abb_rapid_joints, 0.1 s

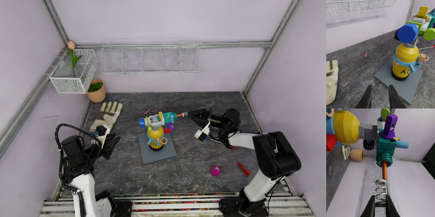R joints 12 99 45 67 -63 -87, 360 -76 253, 26 96 8, -15 -5 99, 18. L joints 28 44 31 -22 59 32, 256 272 229, 76 -58 -29, -61 -79 -1, 23. Camera -110 67 878, 63 -2 -77, -2 -100 0
T_ROB_R: MoveAbsJ [12.3,99.3,44.5,66.6,-62.9,-87.3], vmax, fine, tool0;
T_ROB_R: g_MoveTo 17.7;
T_ROB_L: MoveAbsJ [28.5,44.0,31.1,-22.0,59.4,31.6], vmax, fine, tool0;
T_ROB_L: g_MoveTo 22.5;

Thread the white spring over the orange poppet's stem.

T_ROB_R: MoveAbsJ [12.2,98.1,44.5,66.1,-63.1,-88.1], vmax, fine, tool0;
T_ROB_R: g_MoveTo 0.0;
T_ROB_L: g_MoveTo 22.3;
